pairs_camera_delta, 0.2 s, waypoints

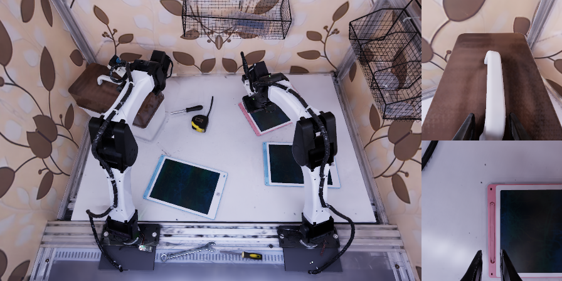R 166 -135 1020, -12 17 98, 93 -33 17, 18. L -317 -195 898, -81 -5 59, 38 -81 45, 35. Camera 917, -2 -49 -87

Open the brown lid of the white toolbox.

R: position x=+0 y=+0 z=+0 rotation rx=-0.1 ry=+0.0 rz=+0.0 grip=-1 | L: position x=+2 y=+4 z=+6 rotation rx=+0.0 ry=+0.1 rz=-0.3 grip=-1
